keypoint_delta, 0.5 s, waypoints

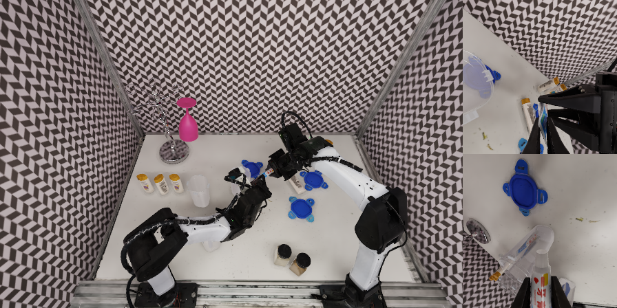R 135 714 494, -43 87 24, 54 46 -70, 18. L 98 699 455, 36 19 92, 60 -80 -7, 7. Camera 887, -1 78 63, 100 2 0

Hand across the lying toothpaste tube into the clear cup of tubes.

R513480486492493510510508487 L496499497496517498500508496
